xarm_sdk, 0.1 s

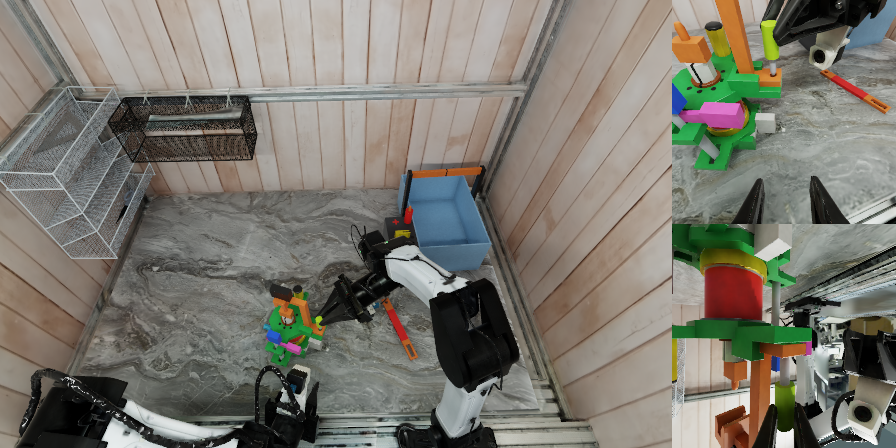R 225 -56 167, -35 84 -40, -92 -39 -1, 13. L 103 -19 114, 86 -30 -42, -33 -94 0, 32. Camera -115 -96 903, 63 1 -78, -2 -100 -3
right.set_servo_cartesian([225.2, -55.5, 166.8, -178.0, 66.4, -65.1])
right.set_gripper_position(119)
left.set_servo_cartesian([102.9, -18.8, 113.6, 179.7, -65.0, -18.9])
left.set_gripper_position(291)

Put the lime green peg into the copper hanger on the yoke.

right.set_servo_cartesian([225.5, -55.4, 166.5, -177.8, 66.3, -64.9])
right.set_gripper_position(0)
left.set_servo_cartesian([103.0, -18.9, 113.6, 179.6, -65.1, -18.8])
left.set_gripper_position(295)
